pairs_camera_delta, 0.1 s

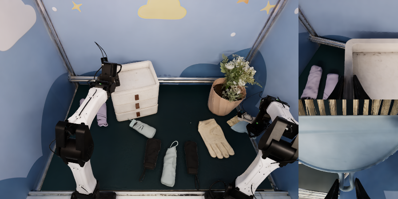R 564 190 889, 9 70 71, 86 -42 29, 27. L -219 -114 886, -24 -29 93, 96 -20 19, 15. Camera 885, 1 -64 -77

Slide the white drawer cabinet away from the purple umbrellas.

R: position x=-7 y=+0 z=-9 rotation rx=+0.5 ry=+0.9 rz=+1.0 grip=-27 | L: position x=+1 y=+3 z=+1 rotation rx=-1.5 ry=-0.1 rz=-0.1 grip=-15
